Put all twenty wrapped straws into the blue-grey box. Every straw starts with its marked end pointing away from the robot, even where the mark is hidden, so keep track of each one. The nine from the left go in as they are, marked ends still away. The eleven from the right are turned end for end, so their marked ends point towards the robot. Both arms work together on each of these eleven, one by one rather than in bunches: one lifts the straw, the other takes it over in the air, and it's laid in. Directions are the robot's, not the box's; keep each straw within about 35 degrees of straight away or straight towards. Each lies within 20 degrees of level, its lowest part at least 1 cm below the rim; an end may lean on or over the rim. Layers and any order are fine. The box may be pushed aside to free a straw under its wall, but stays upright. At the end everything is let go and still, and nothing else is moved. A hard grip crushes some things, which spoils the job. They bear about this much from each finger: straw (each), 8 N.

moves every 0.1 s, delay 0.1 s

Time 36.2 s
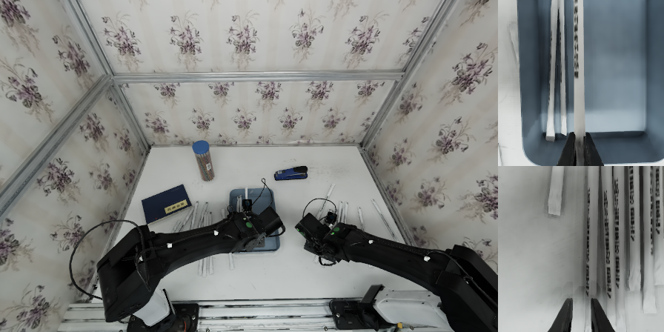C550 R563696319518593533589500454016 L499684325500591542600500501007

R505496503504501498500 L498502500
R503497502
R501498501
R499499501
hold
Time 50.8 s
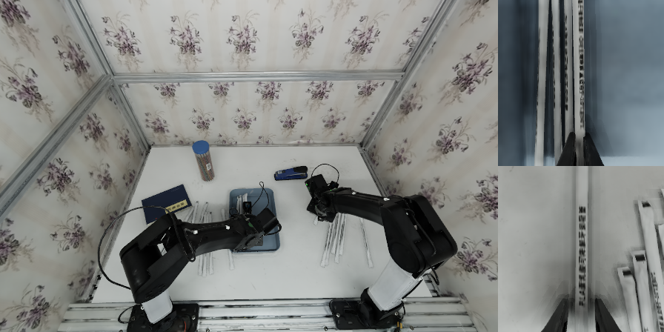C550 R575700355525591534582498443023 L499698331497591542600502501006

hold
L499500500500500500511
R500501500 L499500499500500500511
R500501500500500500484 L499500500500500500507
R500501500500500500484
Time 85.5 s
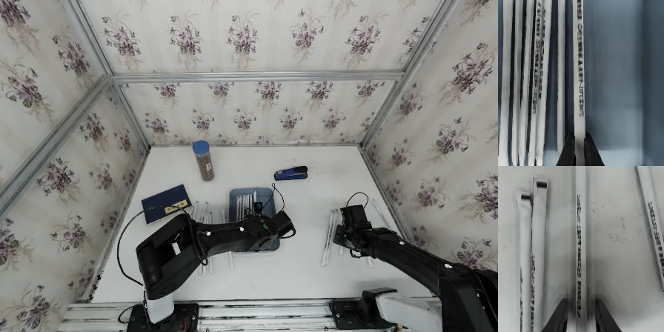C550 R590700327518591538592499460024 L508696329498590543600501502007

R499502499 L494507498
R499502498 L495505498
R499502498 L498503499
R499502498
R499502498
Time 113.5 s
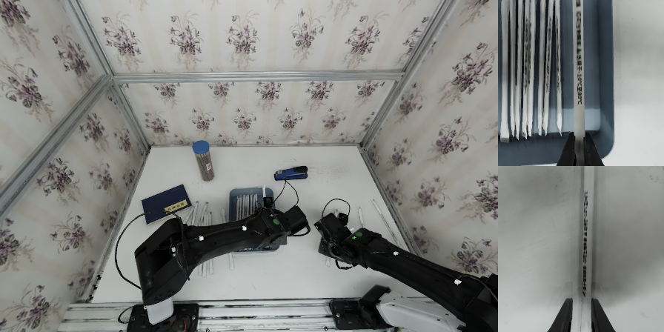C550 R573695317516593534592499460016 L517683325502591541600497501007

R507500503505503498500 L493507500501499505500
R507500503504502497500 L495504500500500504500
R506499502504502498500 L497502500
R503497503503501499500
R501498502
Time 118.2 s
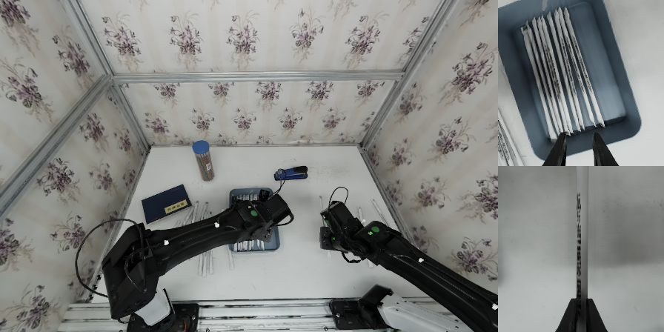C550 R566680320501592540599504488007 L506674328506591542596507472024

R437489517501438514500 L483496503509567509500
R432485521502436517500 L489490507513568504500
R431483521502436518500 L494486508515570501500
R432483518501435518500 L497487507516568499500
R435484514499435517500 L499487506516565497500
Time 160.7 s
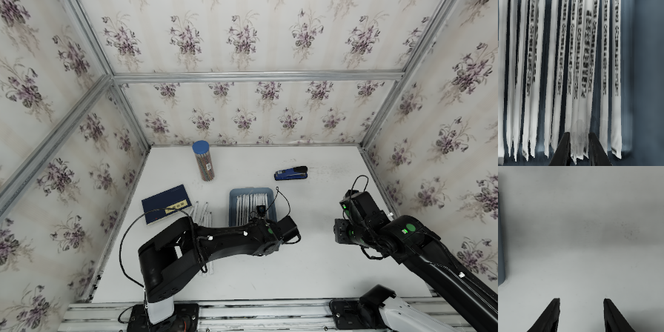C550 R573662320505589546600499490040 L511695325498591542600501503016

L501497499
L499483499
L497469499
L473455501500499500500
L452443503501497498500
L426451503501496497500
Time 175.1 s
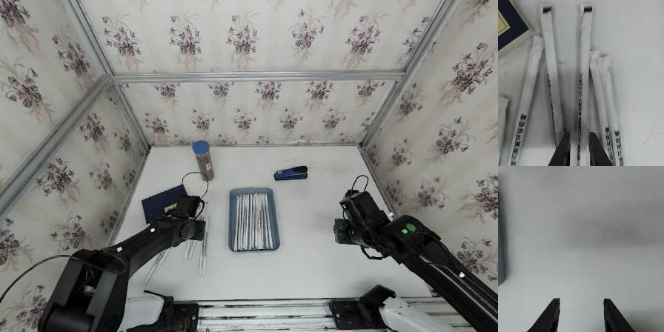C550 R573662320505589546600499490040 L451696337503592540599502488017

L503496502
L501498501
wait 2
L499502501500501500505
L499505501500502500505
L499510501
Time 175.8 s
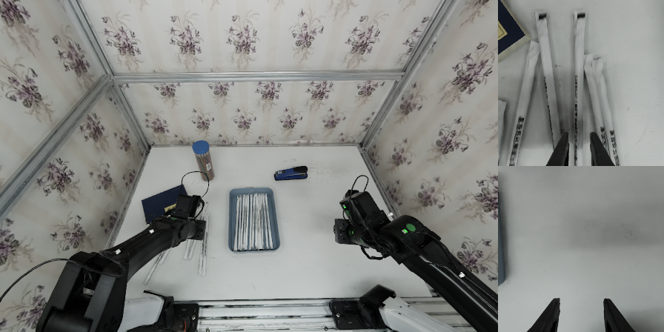C550 R573662320505589546600499490040 L452695337505591541599501486020

L499515500500502500500
L498516499
L498515499
L498511500
L498510500
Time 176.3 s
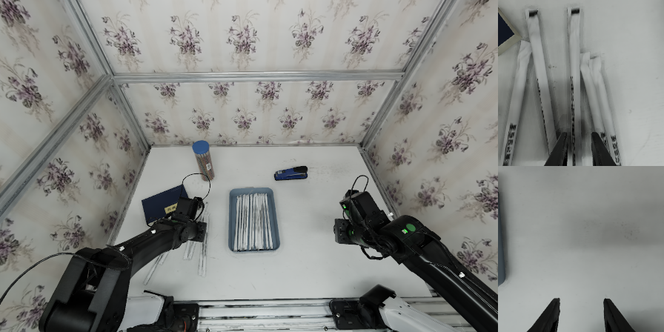C550 R573662320505589546600499490040 L452698337506591542599501483021

L497509499
L497508498
L497507498
L497507497497499500500
L497508497497499500500
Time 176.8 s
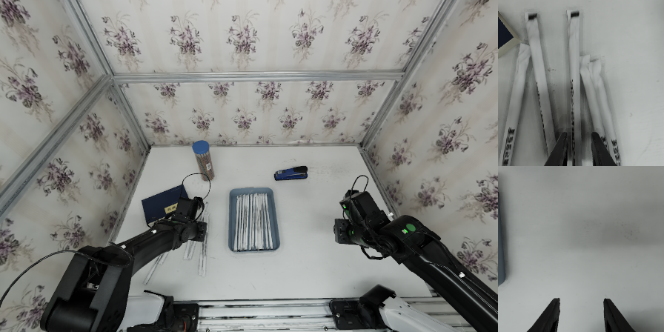C550 R573662320505589546600499490040 L452698338507590543599501483021

L498506497
L499504498
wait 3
L500502499
L500502498
L500501498
L499501498
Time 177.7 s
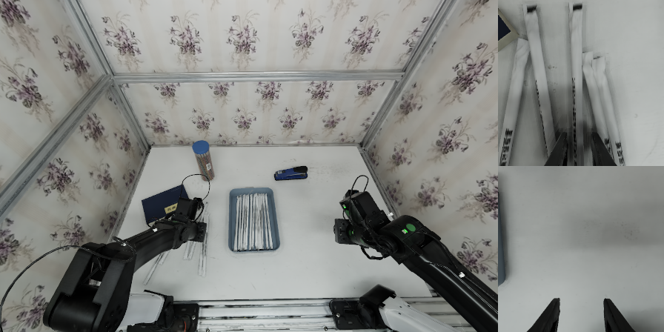C550 R573662320505589546600499490040 L451700338506591542599501484021

L499501498
L499501498
L500501498
L500500499
L500500500
L500500500499500500487
L500500500499500500487
L501500500499501500494
L502500500
L503500500
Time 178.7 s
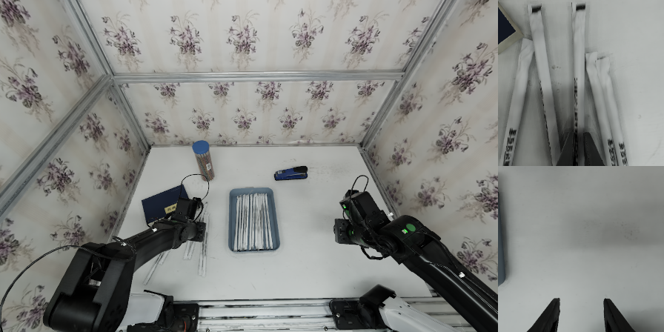C550 R573662320505589546600499490040 L451700338506591542599501484007

L503500500
L502489499
L502478499
L517458504500498500500
L531440510503495500500
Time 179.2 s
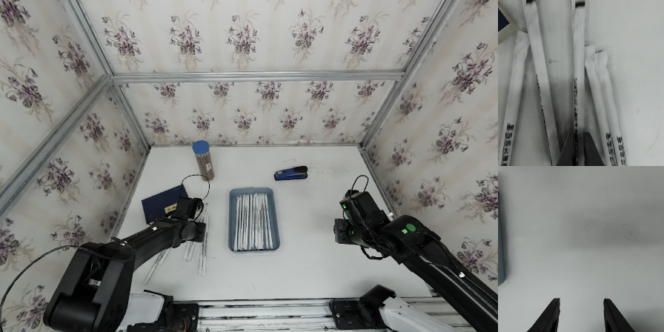C550 R573662320505589546600499490040 L451700336506592538599501484007

L558439518505490500500
L570449518504484500500
L570477514502479501500
L562498513501476502500
L533506510502478502500
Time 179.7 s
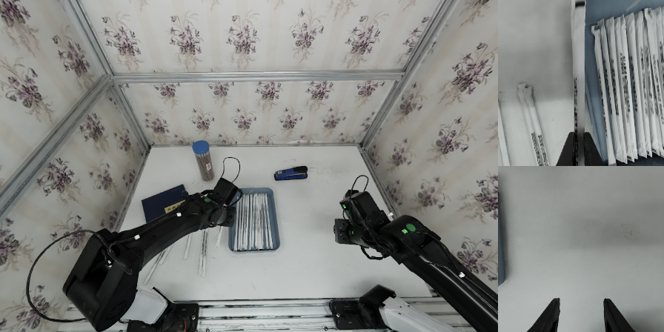C550 R573662320505589546600499490040 L481683341506592538599500486007

L511503511505483501500
L497494511507487500500
L495489512507491500500
L497490511507494500500
L498490510506495500500
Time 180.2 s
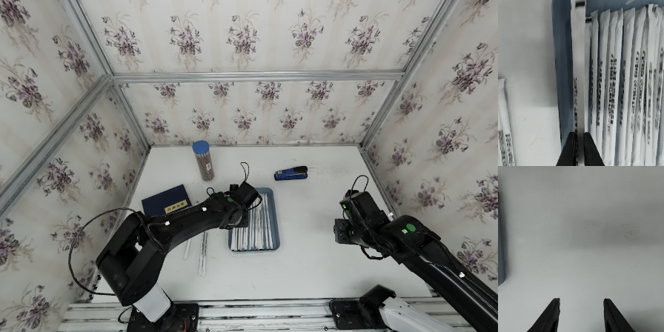C550 R573662320505589546600499490040 L487687341499593537600502499007

L498490510506496500500
L498490510506497500500
L499491509505497500500
L500491508505498499500
L502492507504499499500
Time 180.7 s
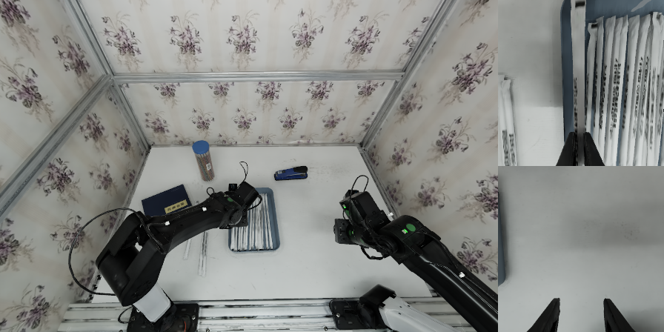C550 R573662320505589546600499490040 L486686342497592538600503501007

L501494504
L501495502
L501497501
L501497500
L501497500
L501497500
L501498500
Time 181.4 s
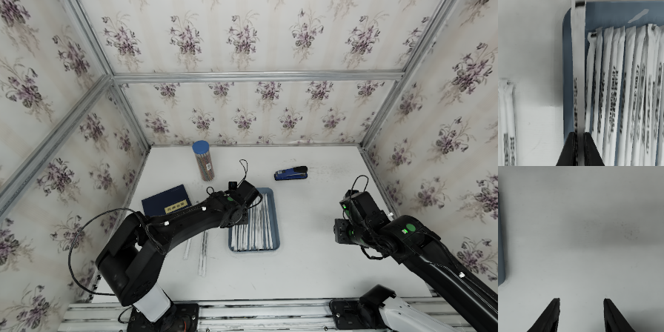C550 R573662320505589546600499490040 L487685344496591541600503503007

hold
hold
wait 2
L510497500
L520493500
L536496500
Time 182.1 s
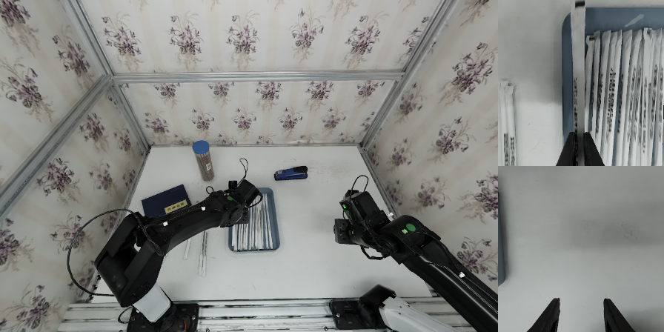C550 R573662320505589546600499490040 L488683345498590543600501503007

L546506497497499502500
L541528494495498504500
L530542493494497505500
L511547493495497505500
L503546497497497504500
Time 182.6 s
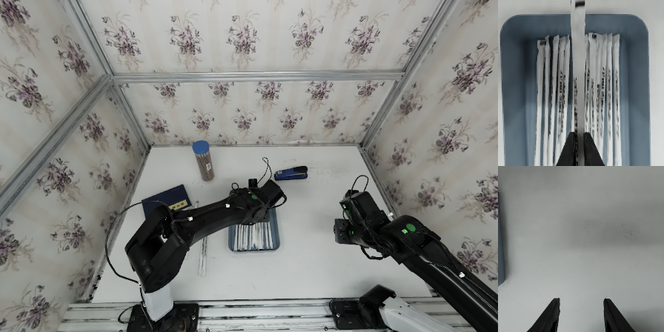C550 R573662320505589546600499490040 L505683345501590544600498501007

L499536499499498503500
L496532497499498503500
L495526495498499504500
L495522495497499504500
L494521494497500505500
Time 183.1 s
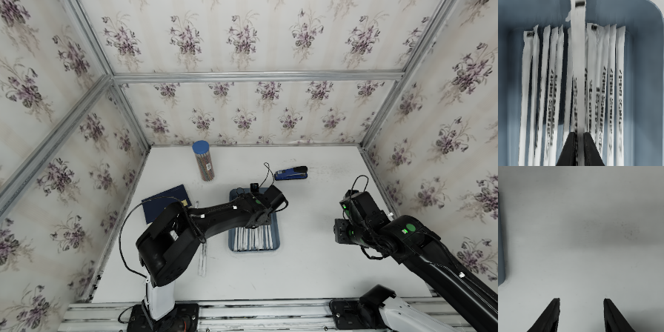C550 R573662320505589546600499490040 L507690345501590544600498503007

L494522494497500505500
L494521493497500505510
L493522493496500505510
L492519493496499505506
L495512495498499503500
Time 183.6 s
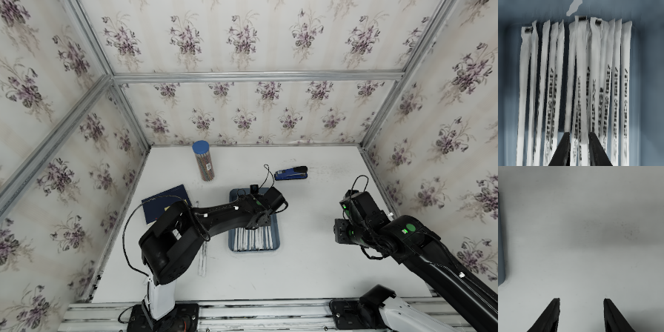C550 R573662320505589546600499490040 L507692345499590543600499503016

L498504497
hold
L501497500
L500496500
L499482500
L499468500
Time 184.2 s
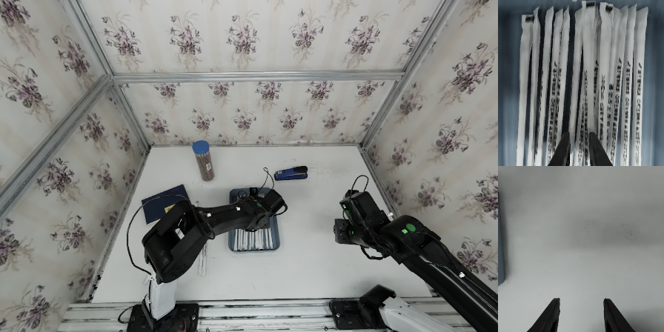C550 R573662320505589546600499490040 L505696344496591541600502504017

L481454499500501500500
L464442499502502498500
L437450495502503497500
L417469491500504498500
L409500487498506500500
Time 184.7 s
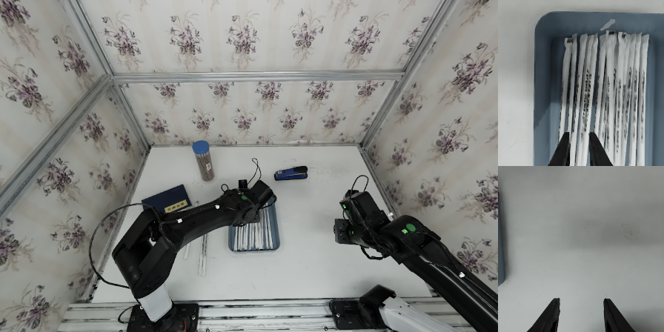C550 R573662320505589546600499490040 L491682344496590543600502506017

L415517489498509500500
L422525492500511498500
L428524498503512496500
L450517504506513495500
L470511509508514495500
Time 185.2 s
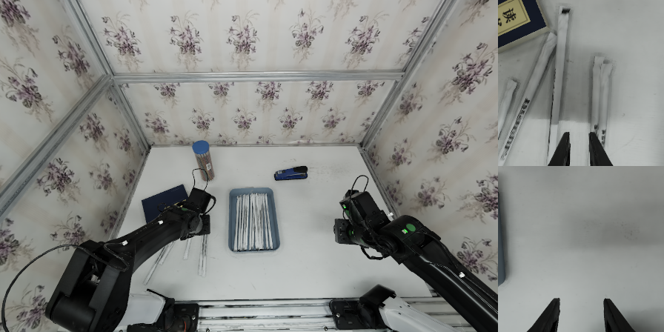C550 R573662320505589546600499490040 L453692337491593535599506509017

L495500514509514495500
L505493515508511496500
L508489515508508496500
L507490511506506496500
L506490509505504496500
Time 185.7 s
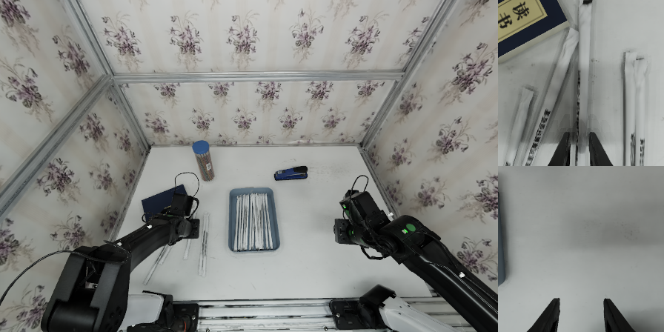C550 R573662320505589546600499490040 L444697337496593537600504501017

L505491508504503497500
L504491507504502497500
L503492506504502498500
L502494505503501499500
L501497503
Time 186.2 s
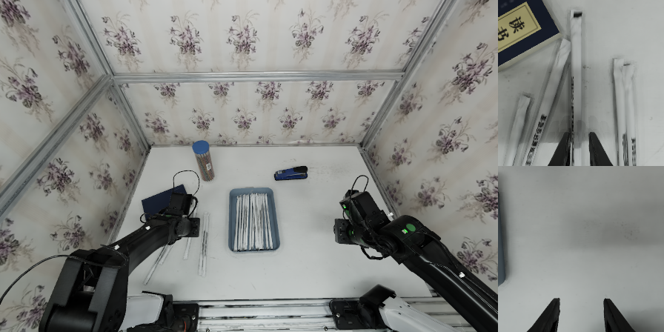C550 R573662320505589546600499490040 L446695339501592540600501497017

hold
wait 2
L499503501500500500508
L498506501500500500508
L498511501
L497516499
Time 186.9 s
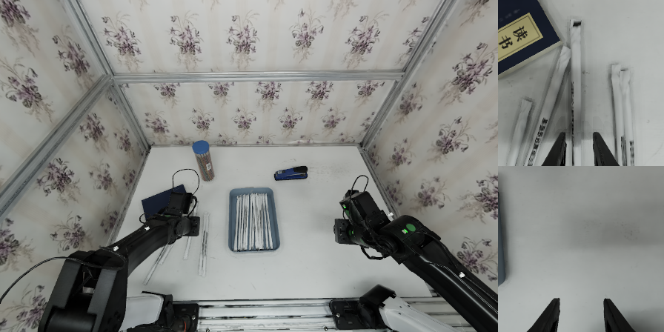C550 R573662320505589546600499490040 L446695340501591542600500497024

L498519496
L498519494496499501500
L498516494497500500500
L498514494
L499512493
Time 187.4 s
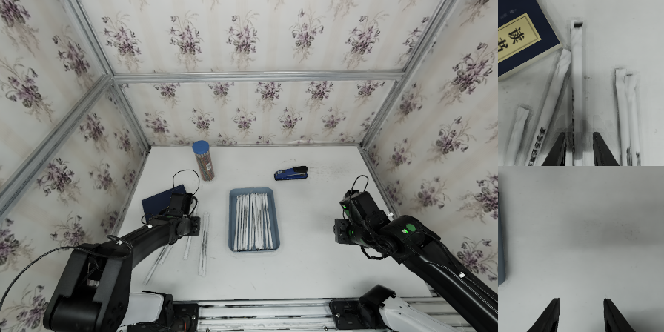C550 R573662320505589546600499490040 L445697341501590543600500497024

L499511493497500501500
L499511492496500501500
L499511492496500501500
L499511491496500500500
L499510492496500500500
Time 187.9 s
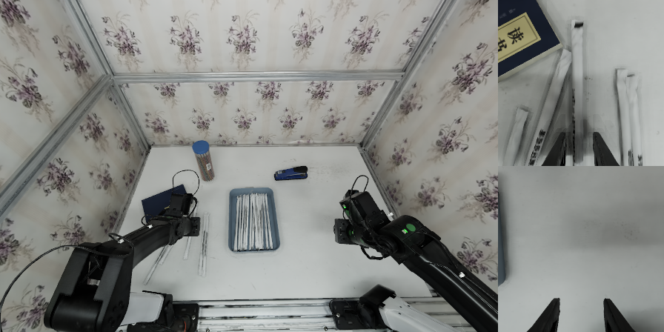C550 R573662320505589546600499490040 L445698341501590543600500497024

L500506495
L500502498
L500502499
L500502499
L500502499
L500502498
L500502498
L500502498
L500501498
L500502498
L500502498
L500501499
L500500501
L500500500499500500484
L500500500499500500484
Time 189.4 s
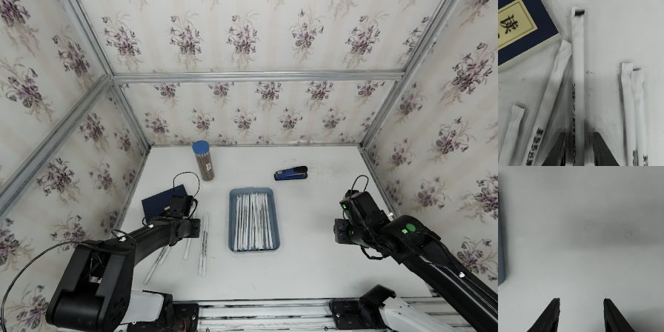C550 R573662320505589546600499490040 L445700340501591542600501497024

L501500499499500500492
L501500498
L501500498
hold
L501490498
L501480498
L513462501
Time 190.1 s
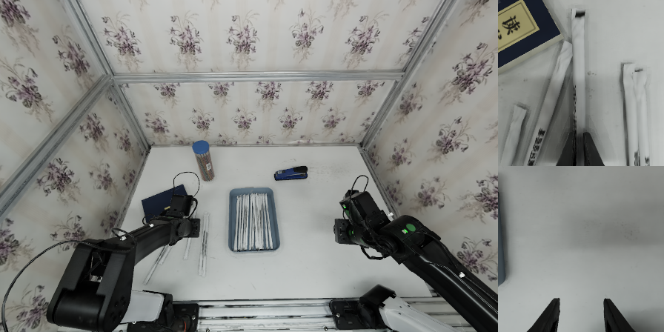C550 R573662320505589546600499490040 L445700340500591541600501497007

L526446505502498499500
L553442512504497499500
L571449513504494500500
L579472510502491501500
L577491509500487502500
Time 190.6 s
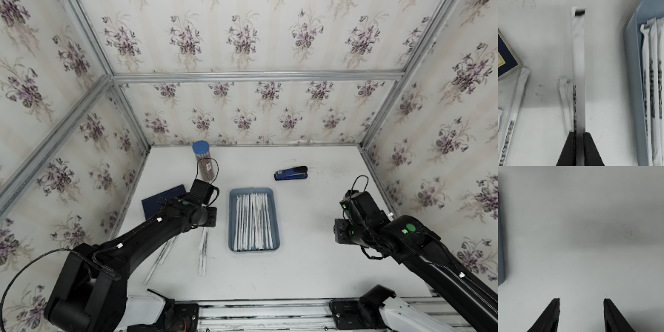C550 R573662320505589546600499490040 L466683343504591541600499491007

L553502508501485502500
L535502510503486501500
L512497510505488500500
L502494511506490500500
L499492509506494500500
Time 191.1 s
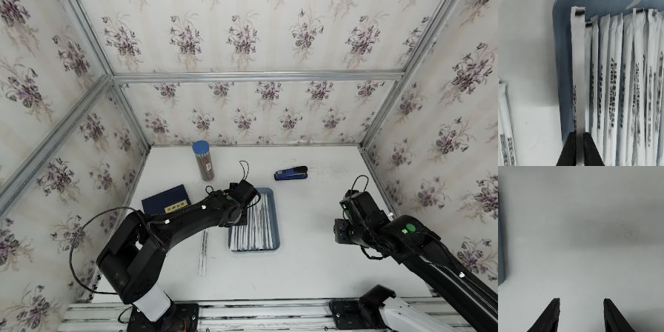C550 R573662320505589546600499490040 L487687343499593536600502499007

L499490509506496500500
L499490509506497500500
L499490509506497500500
L499491509505497500500
L500491508505498500500
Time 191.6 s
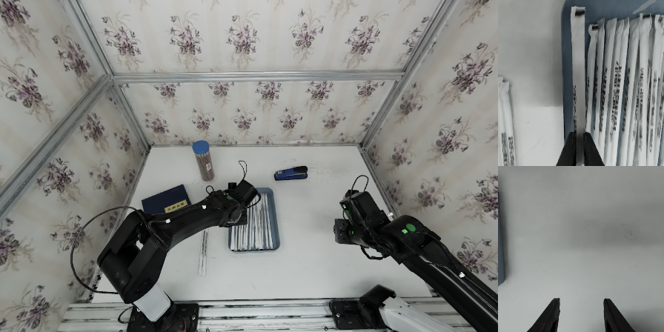C550 R573662320505589546600499490040 L486687343497593538600502502007

L502492507504499499500
L502493505503500499500
L501495503
L501496501
L501497500
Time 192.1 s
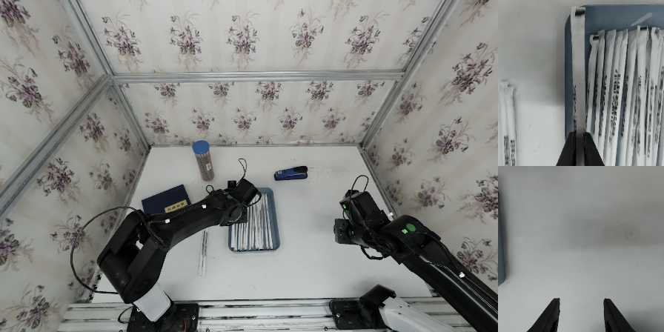C550 R573662320505589546600499490040 L486685345496591540600502504007

L501497500
L501497500
L501497500
L501497500
L500498500
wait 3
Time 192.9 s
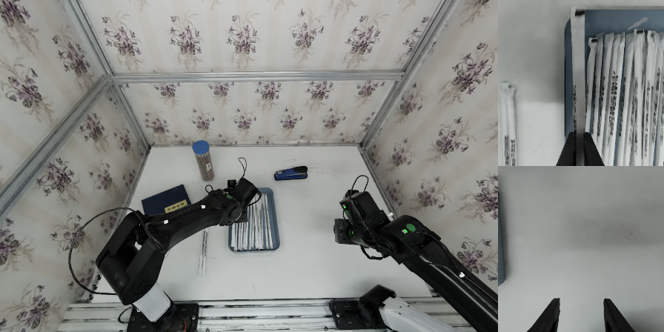C550 R573662320505589546600499490040 L486685345497591541600502504007

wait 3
L509498499
L518495500
L532500501
L540511500
L534531498496498504500
L525541496496497505500
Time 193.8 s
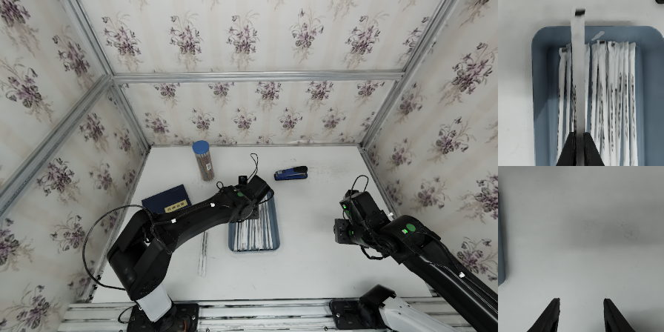C550 R573662320505589546600499490040 L499681346502590544600498500007

L510542498497496504500
L503538501499496503500
L499528503500496502500
L496524500500497503500
L493521498499497503500
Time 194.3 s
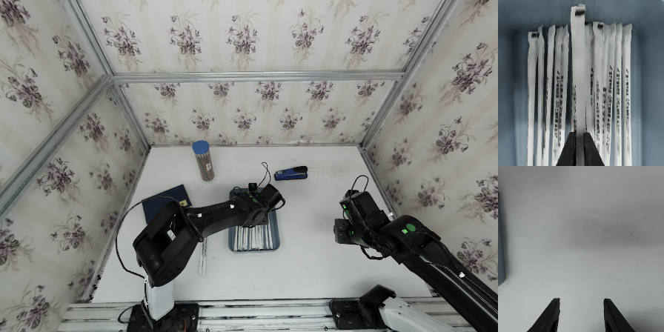C550 R573662320505589546600499490040 L505690346500591542600499501007

L492520497498498504500
L491519497497498504500
L492518496497498504500
L492518496497498505510
L492516496497498504510
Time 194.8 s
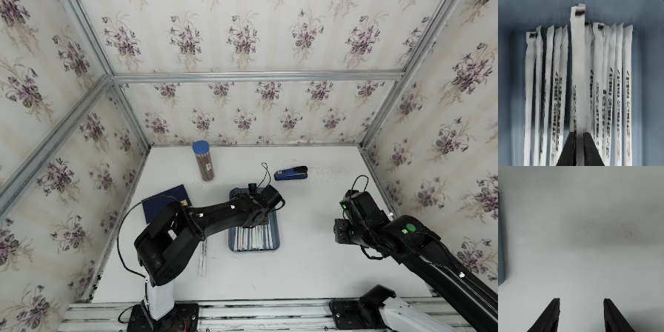C550 R573662320505589546600499490040 L505692346500590543600499502009

L494511497498499503506
L497504498
hold
hold
L500498500
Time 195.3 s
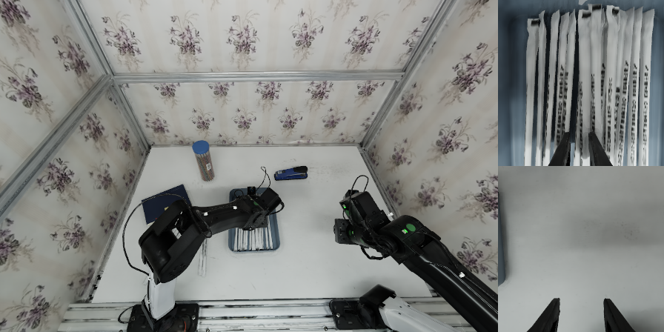C550 R573662320505589546600499490040 L503695345497591541600502503016

L500497500
L498483499
L497469499
L477455489
L457443480502500498500
L433454469503499497500
L420476461
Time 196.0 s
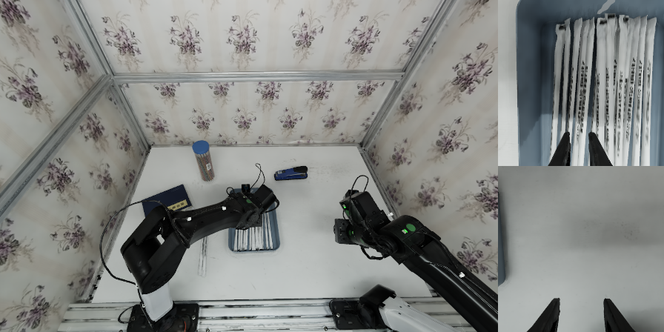C550 R573662320505589546600499490040 L495686342496591542600502505016

L419507457
L425524459498503500500
L452528473500505498500
L476527487502506496500
L500517501504507495500
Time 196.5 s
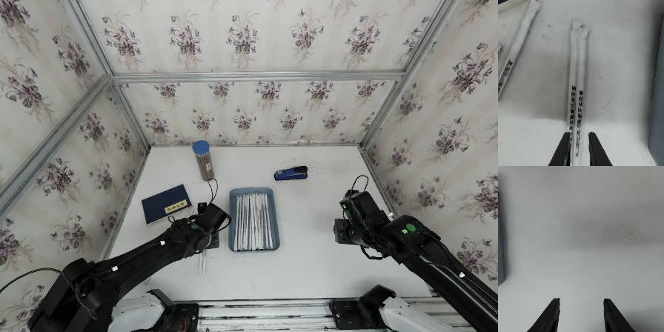C550 R573662320505589546600499490040 L461690325490592538599506511016

L509509507504506494500
L511500510505504494500
L509498508503503495500
L506498504502502497500
L505499502501502497500
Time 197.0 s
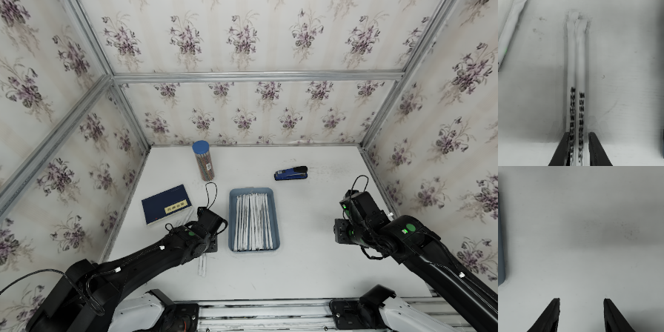C550 R573662320505589546600499490040 L460695325494591541600504506016

L504499502500502497500
L504499501500502497500
L503499501
L503499500
L502499500
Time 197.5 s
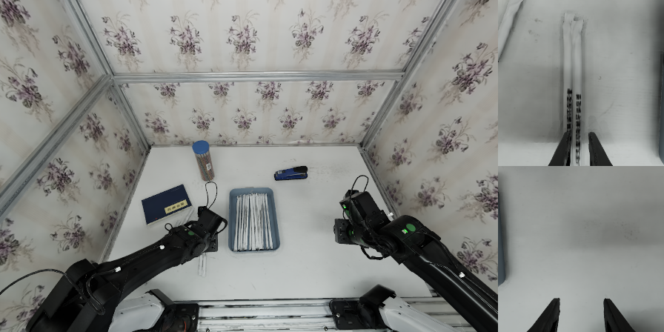C550 R573662320505589546600499490040 L461695325496591541600502506016

hold
hold
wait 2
L499501501
L500503502501499500500
L500506502
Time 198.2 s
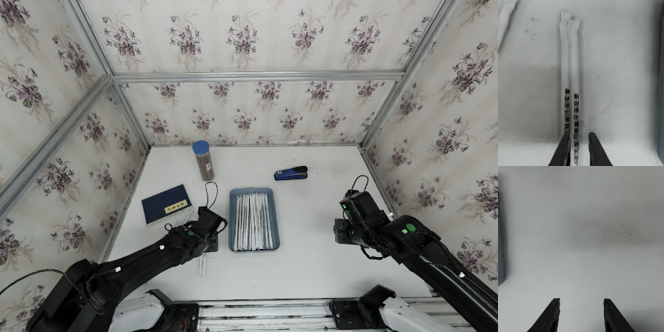C550 R573662320505589546600499490040 L461695325497591540600501505016

L500509502
L500510501
L500510501
L500508501
L500508502
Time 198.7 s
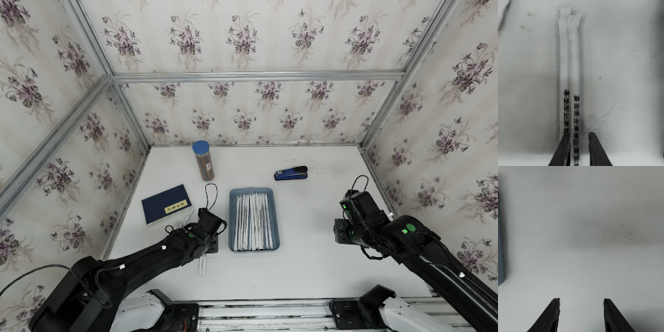C550 R573662320505589546600499490040 L461698325497591541600501505016

L500508501
L500507501
L500505500
L499505499
L499504499
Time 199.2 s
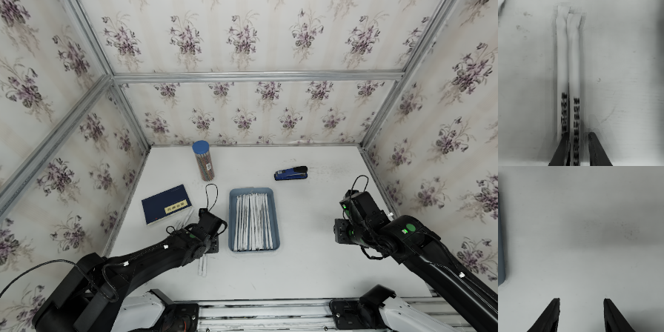C550 R573662320505589546600499490040 L462699326498591542600500505017

L499504499
L499504499
L499503499
hold
hold
